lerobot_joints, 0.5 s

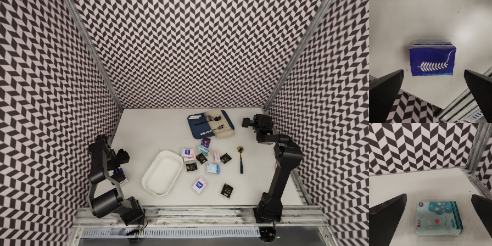R joints -11 124 67 35 -1 0, 562 -414 73, 91 -17 -38, -19 -98 -1, 86. L joints 30 83 58 -65 -5 86, 194 433 93, -5 7 -100, -83 -55 0, 79. Camera -110 67 878, 63 0 -78, -1 -100 -1
{"right_j1.pos": -11.3, "right_j2.pos": 123.6, "right_j3.pos": 66.7, "right_j4.pos": 34.7, "right_j5.pos": -0.8, "right_j6.pos": 0.1, "right_grip.pos": 100, "left_j1.pos": 29.8, "left_j2.pos": 83.2, "left_j3.pos": 57.7, "left_j4.pos": -65.0, "left_j5.pos": -4.9, "left_j6.pos": 86.3, "left_grip.pos": 91}

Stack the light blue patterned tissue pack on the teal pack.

{"right_j1.pos": -11.3, "right_j2.pos": 119.9, "right_j3.pos": 68.1, "right_j4.pos": 29.7, "right_j5.pos": -0.6, "right_j6.pos": 0.1, "right_grip.pos": 100, "left_j1.pos": 29.8, "left_j2.pos": 83.2, "left_j3.pos": 57.7, "left_j4.pos": -65.0, "left_j5.pos": -4.9, "left_j6.pos": 86.3, "left_grip.pos": 92}
